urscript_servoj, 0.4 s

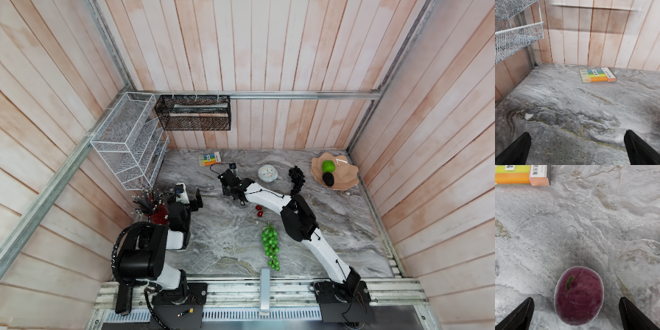R joints 49 145 123 -32 26 30, 463 108 52, 67 10 -74, 16 -99 2, 83. L joints 0 88 16 62 -6 -3, 380 321 119, 98 9 -20, 10 -99 4, 94. Camera -118 47 909, 64 0 -77, -1 -100 -1
servoj([0.8486, 2.5311, 2.1498, -0.5628, 0.4522, 0.5223]) # right
rq_move(29) # right
servoj([0.0042, 1.5407, 0.2742, 1.0735, -0.0970, -0.0576]) # left
rq_move(0) # left

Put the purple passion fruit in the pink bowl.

servoj([0.8339, 2.5929, 2.1954, -0.5504, 0.4228, 0.5018]) # right
rq_move(30) # right
